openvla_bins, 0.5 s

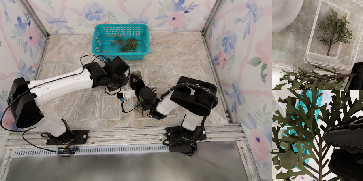R -16 -72 826, -38 -78 49, -22 -44 -87, 7. L -74 -42 804, 24 2 97, 88 -43 -21, 13. Camera 838, 0 -46 -89

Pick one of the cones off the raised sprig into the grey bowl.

126 129 127 128 126 125 0 131 159 81 128 127 128 0
